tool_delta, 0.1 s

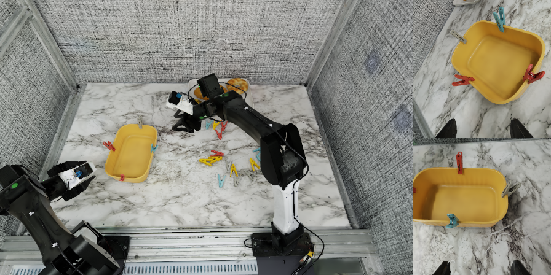R -94 704 542, -81 58 4, 6 2 100, 49. L -361 706 345, 41 54 74, 50 55 -67, 50. Camera 886, 2 83 56, 100 -2 0

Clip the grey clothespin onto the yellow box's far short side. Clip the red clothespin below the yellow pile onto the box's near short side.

R502497493500499500501 L500500500500500500501
